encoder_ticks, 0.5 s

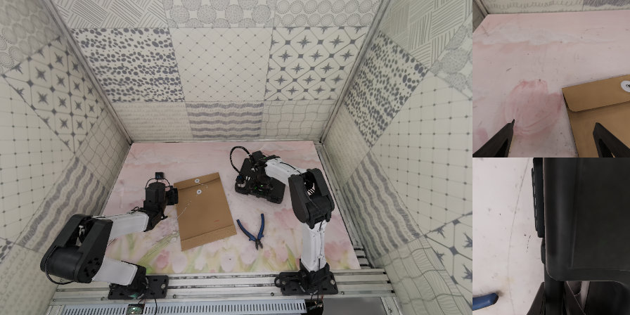R joints 21 116 82 -52 -3 -51, 358 -157 38, 3 8 -100, 95 -32 0, 17. L joints -13 85 26 23 -19 -6, 363 272 78, 82 13 -56, 9 -99 -9, 82. Camera -110 -42 874, 64 -1 -77, -2 -100 0
2292,3362,2977,1455,2013,1473,17,1896,3011,2343,2314,1831,1979,82

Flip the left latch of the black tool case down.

2292,3311,3034,1360,2005,1531,34,1657,3077,2584,1881,1844,1801,62
